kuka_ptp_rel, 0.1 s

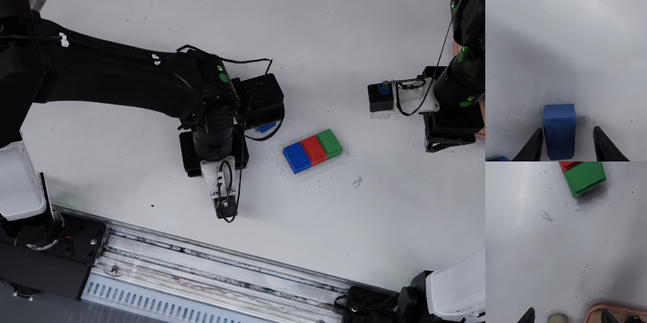R joints 7 95 76 -72 2 -96, 286 -271 130, -2 0 -100, 98 21 -2, 63. L joints -54 105 65 -52 0 100, 175 57 35, -2 4 -100, -43 90 5, 48. Camera -97 -71 720, 40 11 -91, 25 -97 -1

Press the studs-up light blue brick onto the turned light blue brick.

R: GRIP(63.7)
L: PTP_REL {A1 -0.03, A2 0.29, A3 -0.37, A4 0.59, A5 -0.08, A6 -0.16}
L: GRIP(47.5)
